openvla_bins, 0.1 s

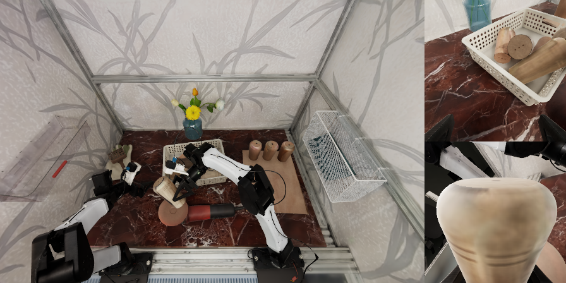R -150 208 686, -68 69 -25, -45 -12 88, 59. L -325 174 840, 53 -23 81, 80 45 -40, 95. Camera 878, -1 -65 -76

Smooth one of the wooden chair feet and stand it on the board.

128 128 128 98 155 115 51 128 128 128 128 128 128 255
